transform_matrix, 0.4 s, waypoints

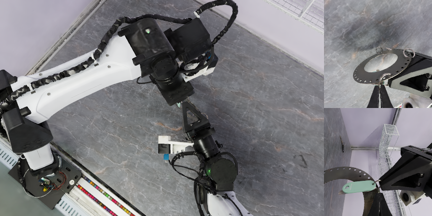R 349 58 160, 48 86 16, -13 -11 99, 2. L 358 90 180, 9 -27 -96, -45 -87 20, 2. Camera 169 7 769, 22 16 -96, 58 -81 0
right matrix: -0.866 -0.128 0.484 0.349 0.497 -0.109 0.861 0.058 -0.057 0.986 0.158 0.160; gripper: 0.002
left matrix: 0.887 -0.453 0.094 0.358 -0.416 -0.869 -0.268 0.090 0.203 0.199 -0.959 0.180; gripper: 0.002

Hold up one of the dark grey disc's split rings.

right matrix: -0.872 -0.135 0.470 0.348 0.485 -0.116 0.867 0.059 -0.062 0.984 0.167 0.162; gripper: 0.000
left matrix: 0.876 -0.473 0.088 0.352 -0.437 -0.859 -0.265 0.084 0.201 0.194 -0.960 0.186; gripper: 0.000
